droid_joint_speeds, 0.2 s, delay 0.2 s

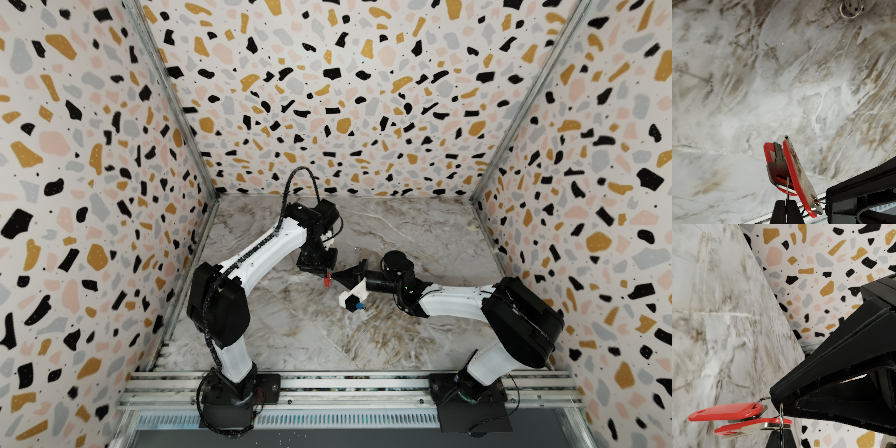R joints 43 92 38 39 -31 -77, 256 55 168, 26 94 -22, 39 11 92, 2. L joints -34 100 91 -76 12 -21, 261 89 170, -3 -23 -97, -23 -95 23, 2. Camera -144 77 874, 64 -3 -76, -1 -100 3

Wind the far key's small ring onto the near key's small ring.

[0.00, 0.01, 0.01, -0.01, 0.00, 0.00, 1.00, 0.02, 0.11, 0.12, -0.10, 0.03, 0.04, 1.00]
